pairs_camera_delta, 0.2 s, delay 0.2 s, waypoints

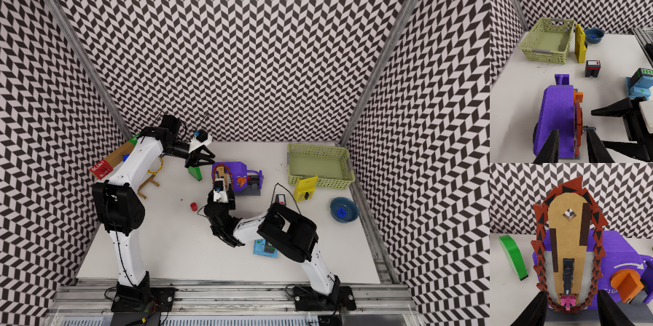R -89 99 885, -2 -69 73, 100 -4 -1, 51. L -126 -15 828, 87 27 40, 5 77 -63, 25. Camera 878, 0 -63 -78

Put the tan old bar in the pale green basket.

R: position x=+0 y=+0 z=+0 rotation rx=-0.1 ry=-0.5 rz=+0.1 grip=+1 | L: position x=+1 y=+5 z=-1 rotation rx=-0.9 ry=+0.6 rz=+0.5 grip=-1
